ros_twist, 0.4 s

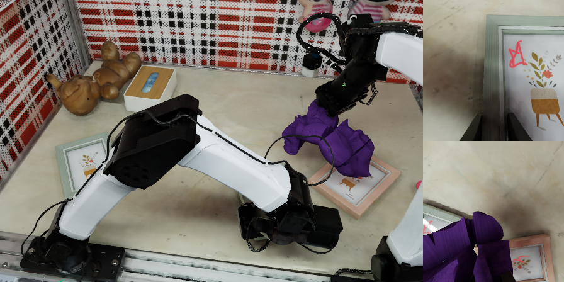R 353 -185 167, 26 27 -93, 67 -74 -3, 13. L 151 -52 32, 62 22 -75, 35 -94 1, 24. Camera -307 -22 694, 71 10 -70, 14 -99 0

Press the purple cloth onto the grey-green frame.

right_twist: {linear: {x: 0.000, y: 0.001, z: -0.001}, angular: {x: 0.01, y: 0.00, z: 0.00}}
right_gripper: {position: 0.000}
left_twist: {linear: {x: -0.001, y: -0.002, z: -0.026}, angular: {x: 0.00, y: -0.01, z: 0.01}}
left_gripper: {position: 0.000}
